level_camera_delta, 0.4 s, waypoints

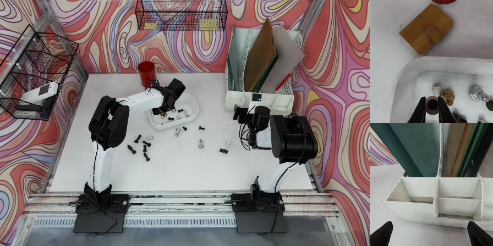R 277 782 610, -6 32 94, 99 11 3, 90. L -133 798 627, -31 80 51, 90 8 42, 17. Camera 879, -1 83 56, 100 1 0

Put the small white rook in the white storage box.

R500500500 L501527516513494497494
